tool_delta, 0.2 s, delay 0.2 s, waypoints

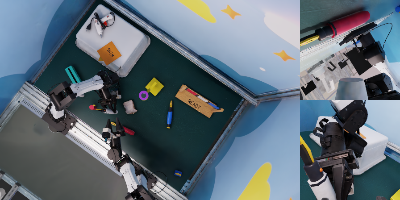R -196 1273 -19, -12 6 99, 95 -27 13, 47. L -214 1359 31, 32 36 -88, 84 -53 9, 26. Camera 1471, 0 100 7, 100 0 0

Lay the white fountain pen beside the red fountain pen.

R435630441456446536501 L481526518527517582474
